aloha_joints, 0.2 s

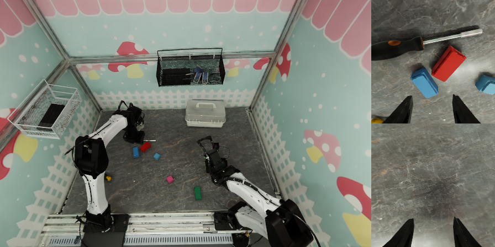R joints 29 64 31 -22 23 22, 268 -231 94, 65 -9 -76, -4 -100 9, 52. L joints -14 122 102 -69 0 0, 401 212 87, 1 0 -100, -21 -98 0, 50. Camera -100 -79 898, 62 0 -79, -1 -100 -1
[-0.236, 2.130, 1.786, -1.211, 0.007, -0.005, 0.55, 0.503, 1.118, 0.533, -0.376, 0.402, 0.385, 0.56]

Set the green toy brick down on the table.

[-0.222, 2.130, 1.813, -1.244, 0.007, -0.008, 0.55, 0.680, 1.192, 0.678, -0.792, 0.289, 0.675, 0.55]
